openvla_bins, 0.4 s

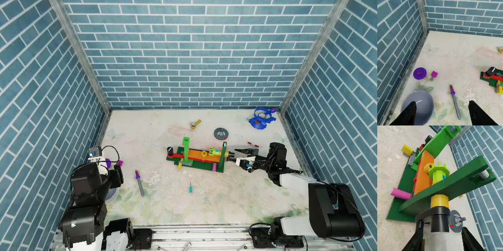R 225 142 881, -79 -18 58, 14 -98 -11, 48. L -286 148 665, -18 -31 93, 98 -15 14, 67. Camera 903, 1 -64 -77

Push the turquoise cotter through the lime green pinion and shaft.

136 129 122 128 128 128 129 128 128 128 128 128 128 181
